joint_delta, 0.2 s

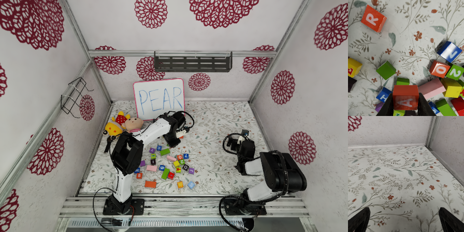R joints -3 91 13 57 10 2, 360 -350 80, 92 -21 -32, -21 -98 4, 93. L joints -38 114 92 -62 1 20, 316 61 84, 7 -6 -100, -85 -52 -3, 29. Camera -125 51 884, 64 0 -77, 0 -100 0

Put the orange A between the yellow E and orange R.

L528580604465496620494
